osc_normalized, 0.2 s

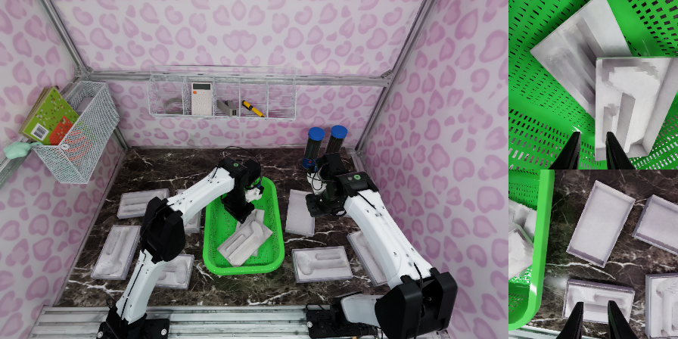R 281 -252 208, 32 5 -95, 17 -98 1, 22. L 320 -9 95, -9 -5 -99, -73 -68 10, 25. Camera -109 -32 876, 64 -4 -77, -5 -100 1

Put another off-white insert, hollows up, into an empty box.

[0.000, 0.000, 0.000, 0.000, 0.000, 0.000, 0.50, 0.000, 0.000, 0.000, 0.000, 0.000, 0.000, 0.46]
